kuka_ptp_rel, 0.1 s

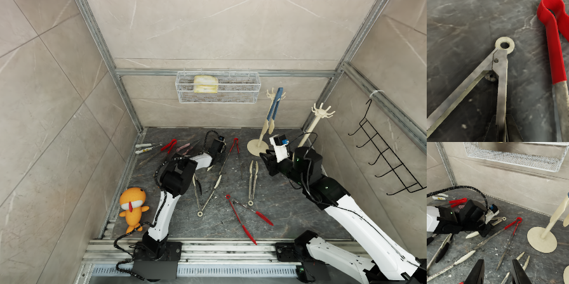R joints 30 56 58 -24 0 0, 293 -137 329, 81 46 -36, 50 -87 0, 29. L joints -30 133 89 -4 -8 -6, 516 34 14, 65 -22 -73, -34 -94 -2, 7. Camera -114 72 885, 64 0 -77, 1 -100 1

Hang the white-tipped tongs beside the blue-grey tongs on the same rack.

R: GRIP(29.2)
L: PTP_REL {A1 -0.07, A2 0.02, A3 0.06, A4 -0.10, A5 -0.15, A6 0.03}
L: GRIP(0.0)
